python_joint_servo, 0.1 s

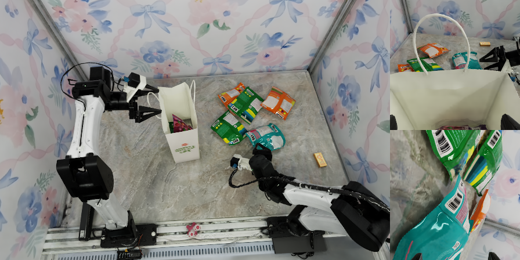R joints 40 71 14 20 40 -66, 282 -207 75, 88 -9 -47, 47 -1 88, 53. L joints 3 105 106 -76 75 75, 372 165 326, 12 -96 -26, -99 -12 1, 83. Camera -103 46 970, 49 0 -87, -5 -100 -2
right.servo_j([0.706, 1.238, 0.237, 0.350, 0.695, -1.156])
right.gripper.move(0.053)
left.servo_j([0.055, 1.831, 1.843, -1.327, 1.307, 1.306])
left.gripper.move(0.083)

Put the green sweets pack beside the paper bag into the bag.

right.servo_j([0.582, 1.322, 0.219, 0.607, 0.341, -1.408])
right.gripper.move(0.052)
left.gripper.move(0.081)
